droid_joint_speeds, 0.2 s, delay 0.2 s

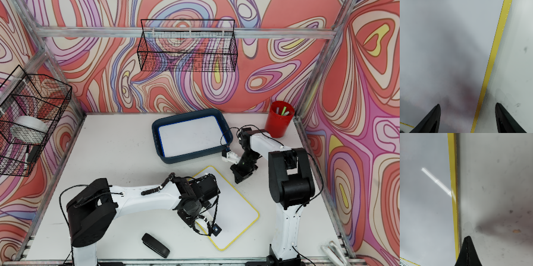R joints 9 116 81 -63 -15 -31, 329 -208 30, -16 23 -96, 61 -74 -28, 0. L joints -64 110 76 -43 -4 73, 188 -42 37, 15 -15 -98, -69 69 -21, 63. Camera -140 -53 883, 65 0 -76, 0 -100 0

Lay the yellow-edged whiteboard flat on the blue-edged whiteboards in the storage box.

[0.01, 0.00, 0.00, 0.01, 0.00, 0.02, 1.00, 0.01, 0.00, 0.00, -0.01, 0.00, 0.00, 0.35]
